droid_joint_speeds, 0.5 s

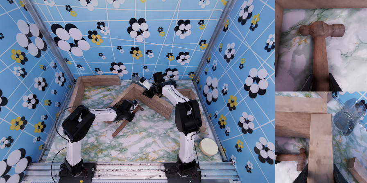R joints 16 115 94 -32 -23 -32, 483 -104 145, 42 52 -74, 81 -59 4, 35. L joints -41 114 66 -6 -2 -2, 363 0 20, 44 -34 -83, -61 -79 -1, 26. Camera -118 -59 882, 64 1 -77, 1 -100 -1

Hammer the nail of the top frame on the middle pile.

[0.00, 0.00, 0.00, 0.00, 0.00, 0.00, 1.00, 0.00, -0.25, 0.11, -0.38, 0.01, 0.00, 1.00]
